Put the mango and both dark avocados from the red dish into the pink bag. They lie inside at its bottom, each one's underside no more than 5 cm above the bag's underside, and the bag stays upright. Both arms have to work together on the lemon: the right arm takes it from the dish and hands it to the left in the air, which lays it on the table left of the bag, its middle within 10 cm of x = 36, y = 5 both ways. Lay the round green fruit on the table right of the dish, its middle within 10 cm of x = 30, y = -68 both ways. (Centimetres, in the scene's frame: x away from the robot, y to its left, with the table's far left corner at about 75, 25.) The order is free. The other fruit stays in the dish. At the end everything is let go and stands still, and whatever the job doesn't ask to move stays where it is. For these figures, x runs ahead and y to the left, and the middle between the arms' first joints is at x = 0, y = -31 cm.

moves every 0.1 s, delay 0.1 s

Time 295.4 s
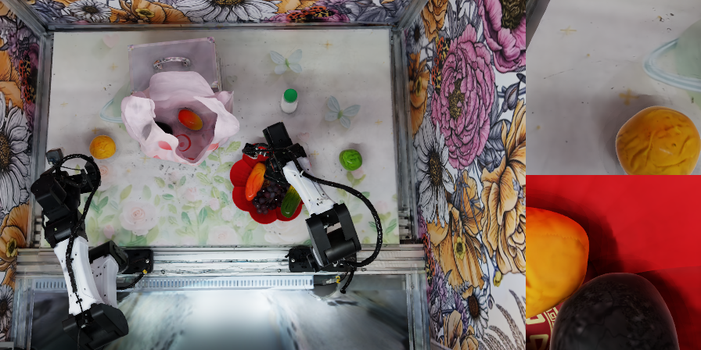C581 R512842312491599511536493593071 L370814309484559579598501519093

R497513501
R497510500
R497509500
R497509500
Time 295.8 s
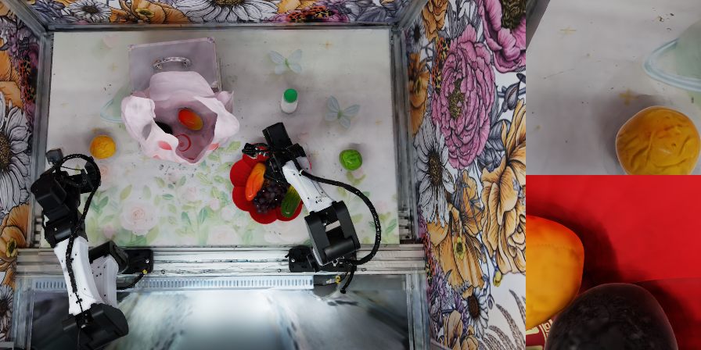C581 R512843312490599511536493593071 L370814309484559579598501519093

R498509499
R498508499
R498505499
R499502499
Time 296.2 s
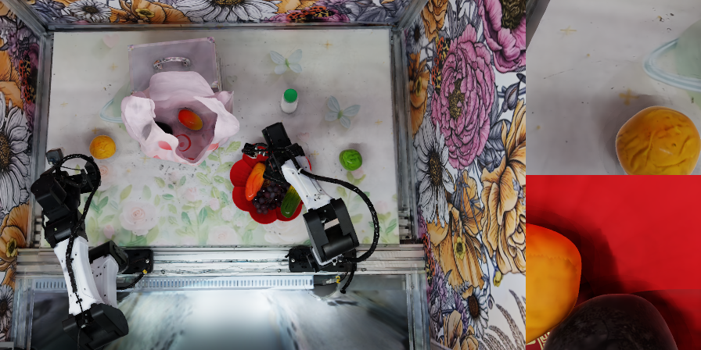C581 R512845312491599511537494593071 L370814309484559579598501519093

hold
hold
hold
R500500499499500500460
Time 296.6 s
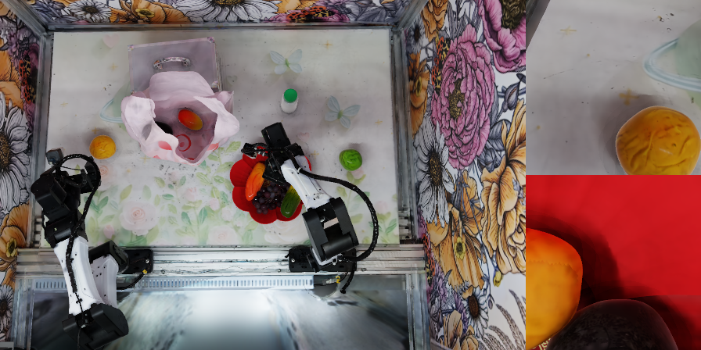C581 R511845312491599510537494593071 L370814309484559579598501519093

R500500499499500500460
R500500500500500500460
R499499500500500500460
R499499500500500500460
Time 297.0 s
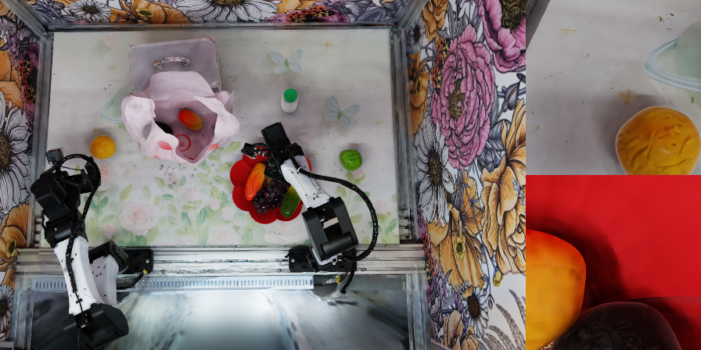C581 R511846312491599510537494593049 L370814309484559579598501519093

R499499500500500500460
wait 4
R500494501501501501490
R501488502
R500473504502502504490
R500458505503503506490
